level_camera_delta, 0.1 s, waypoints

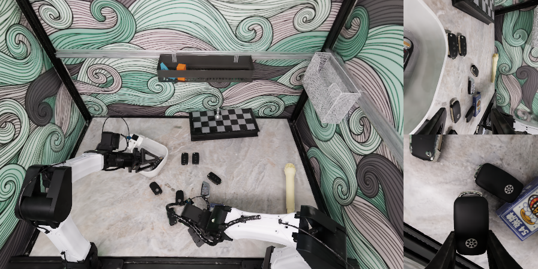R -1 827 251, -20 95 25, 80 1 60, 33. L -196 761 500, 86 45 23, 47 -88 -7, 51. Camera 887, 0 76 65, 100 0 0

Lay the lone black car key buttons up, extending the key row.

R499458544521447514467 L546470469493506460501
